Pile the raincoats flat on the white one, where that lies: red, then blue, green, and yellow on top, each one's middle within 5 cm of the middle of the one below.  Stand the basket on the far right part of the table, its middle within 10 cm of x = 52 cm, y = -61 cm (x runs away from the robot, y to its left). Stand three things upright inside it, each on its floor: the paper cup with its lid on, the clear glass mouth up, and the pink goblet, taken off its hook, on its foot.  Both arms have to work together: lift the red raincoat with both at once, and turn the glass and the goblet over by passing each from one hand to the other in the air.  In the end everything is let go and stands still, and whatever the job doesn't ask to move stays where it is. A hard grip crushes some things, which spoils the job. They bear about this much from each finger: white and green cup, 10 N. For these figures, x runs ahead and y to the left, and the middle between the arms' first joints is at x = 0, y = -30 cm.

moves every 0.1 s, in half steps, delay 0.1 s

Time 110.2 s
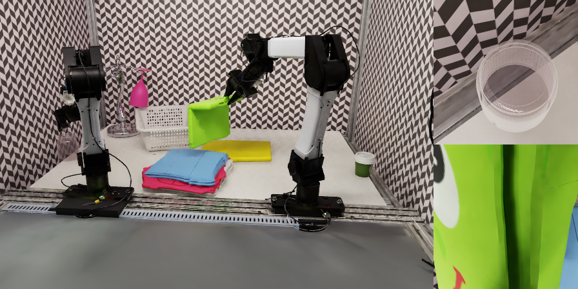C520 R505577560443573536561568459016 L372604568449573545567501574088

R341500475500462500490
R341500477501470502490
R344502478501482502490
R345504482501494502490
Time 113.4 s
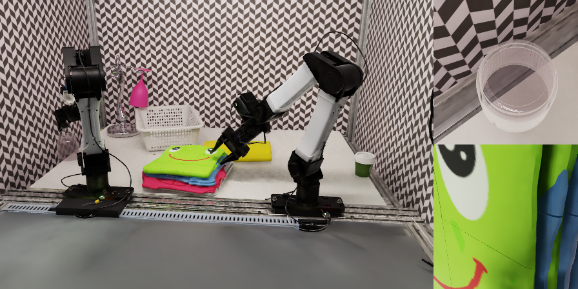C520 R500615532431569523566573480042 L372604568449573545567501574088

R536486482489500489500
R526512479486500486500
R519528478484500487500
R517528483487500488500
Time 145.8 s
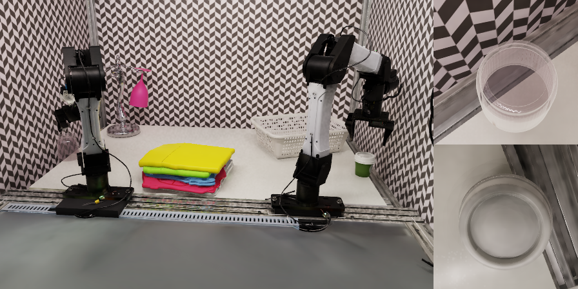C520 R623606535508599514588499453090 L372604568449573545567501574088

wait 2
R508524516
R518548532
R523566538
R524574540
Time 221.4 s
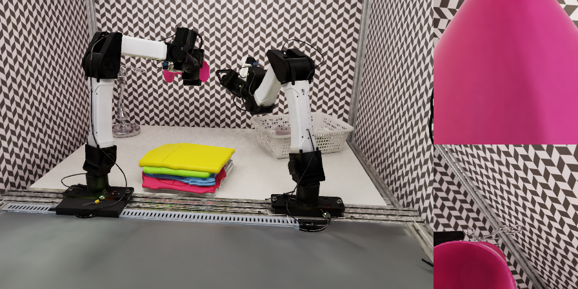C520 R503561605439471574550558564037 L486561611529537588509407536083

hold
R477502519501498502500
R459506533503498503500
R458508537
R458526542497500503500
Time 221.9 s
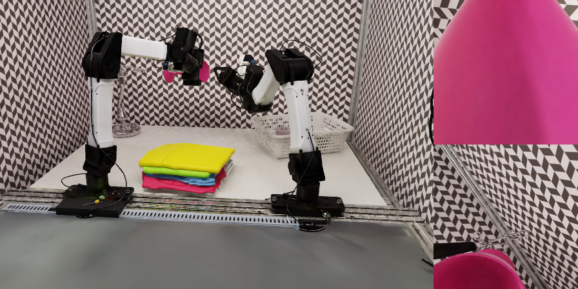C520 R499558607438468571548557567037 L486561611529537588509407536083

R466534541
R472528538
R472528534
R476530533
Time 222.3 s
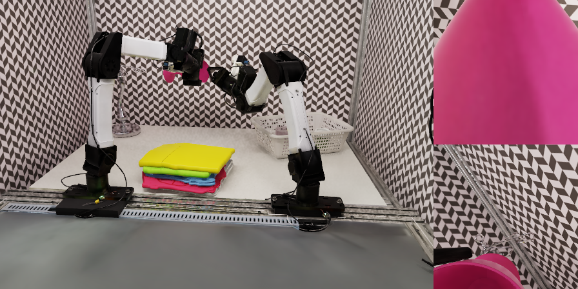C520 R494559610438467571547557568037 L486561611529537588509407536083

R478532532493502498500
R483536528493502498500
R485538527492502497500
R482538526492502497500
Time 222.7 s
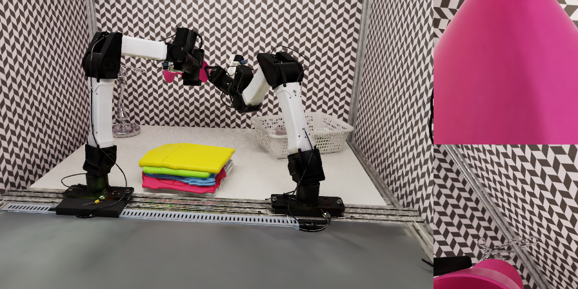C520 R492558612438466571546557568037 L486561611529537588509407536083

R478536527492502497500
R476536528492502497500
R482538526492502497500
R488538524492502497500
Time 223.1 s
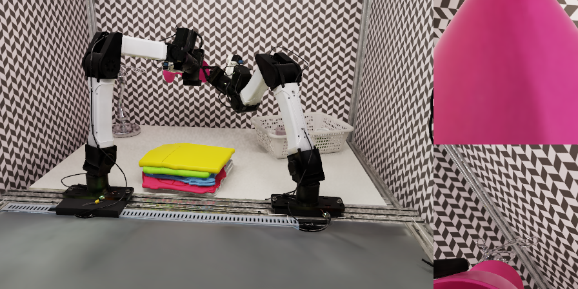C520 R490558613438465571546557568037 L486561611529537588509407536083

R493538520492502497500
R494536519492502497495
R494536519492502497495
R493536520492502497490
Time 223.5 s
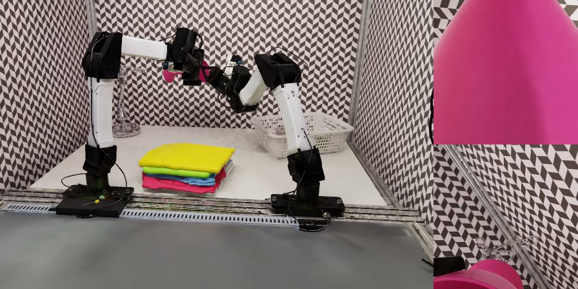C520 R489559614438466571546557568033 L486561611529537588509407536083

R493532515494502496490
R497522510495502498490
R499506503500502500490
R500498500500500500490
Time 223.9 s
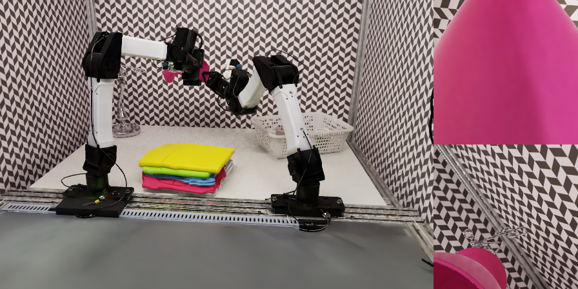C520 R488563616438469572548558566018 L486561611529538588509407536083

R501498502500500500491
R503500503500502500493 L499496498
R505500502500502500494 L499496498
R503502501501502497495
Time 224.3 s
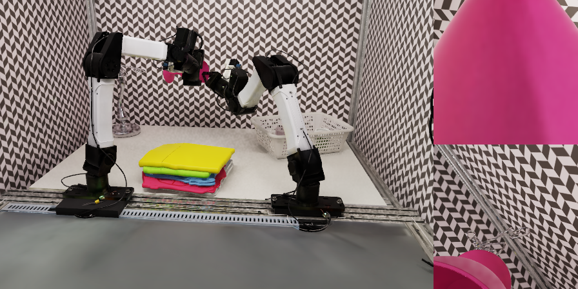C520 R488563616438469572546561565010 L486561611528537588509407536083

R503504501504502494495
R502502499506502493495
R500504500506502493495
R499504498506502493505
R499504498506502493500
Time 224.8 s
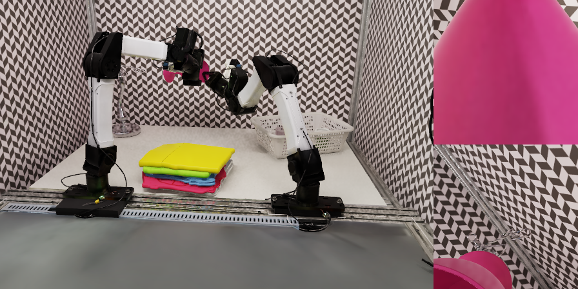C520 R488562616439469573545561565010 L486561611529537588510407536083

R499504498504502494500
R499504498504502494500
R499504498504502494500
R500504500504502494500
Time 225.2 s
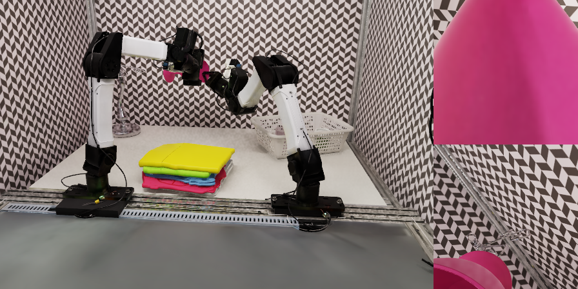C520 R488562616439468573546560565010 L486561611529537588510407536083

R499504498
R499504498
R497504499
R499506498
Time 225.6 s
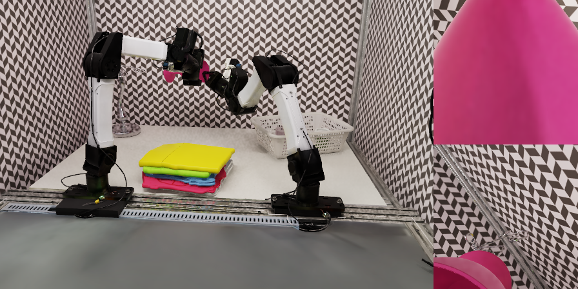C520 R488562616439468573548559566010 L486561611528537588509407536083

R497506499
R500504500
R499504498
R499504498
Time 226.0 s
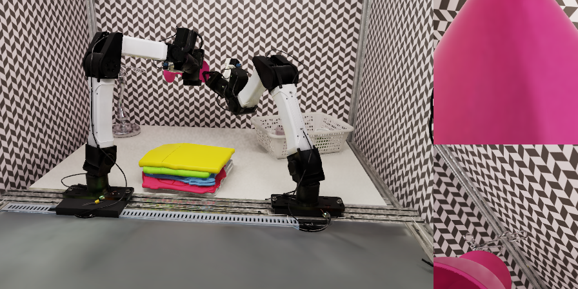C520 R488562616439468573548558566011 L486561611528537588509407536083

R497504499
hold
hold
hold
L499498498498500501514
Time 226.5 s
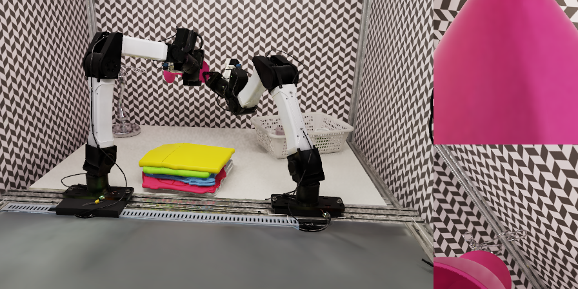C520 R488563616439468573548558566011 L486561611528537588509407536083

L499498498498500501508
R500502500494496507500 L501492502502500499506
R503496503487496516500 L504490509
R503494503486496518500 L504486511507498495500
